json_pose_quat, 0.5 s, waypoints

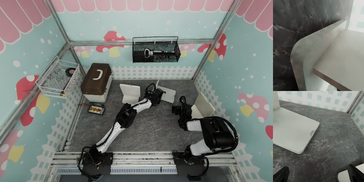R 378 -316 73, 90 -13 -42, -4 -98 21, 94. L 508 -168 30, 70 -39 -60, 57 -21 80, 49. Camera -125 45 883, 63 0 -78, 0 -100 0
{"right": {"position": [0.378, -0.316, 0.073], "rotation": [0.102, 0.842, 0.039, 0.529], "gripper": 0.094}, "left": {"position": [0.508, -0.168, 0.030], "rotation": [0.394, 0.751, 0.487, 0.210], "gripper": 0.049}}

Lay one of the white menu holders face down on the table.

{"left": {"position": [0.483, -0.155, 0.030], "rotation": [0.392, 0.750, 0.489, 0.211], "gripper": 0.050}}
